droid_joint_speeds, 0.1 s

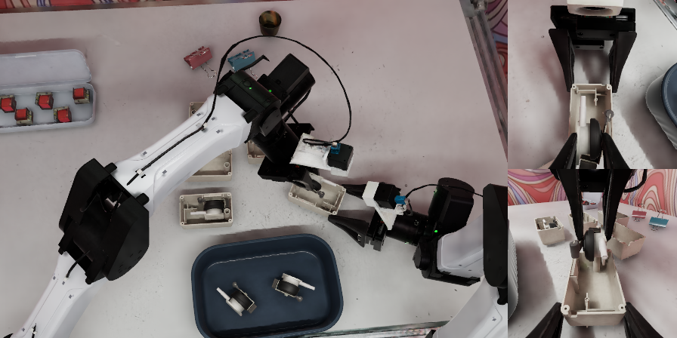R joints -10 112 19 51 -72 -40, 287 -190 34, 40 89 -21, 91 -41 0, 55. L joints -43 140 127 -63 35 65, 316 -127 87, -25 -56 -79, -92 39 2, 21. Camera 10 -15 878, 38 -2 -93, 1 -100 2

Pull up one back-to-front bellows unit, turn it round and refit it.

[0.01, -0.08, 0.00, 0.01, 0.06, 0.02, 0.17, 0.01, -0.66, -1.09, 0.82, -0.20, -0.55, 0.84]
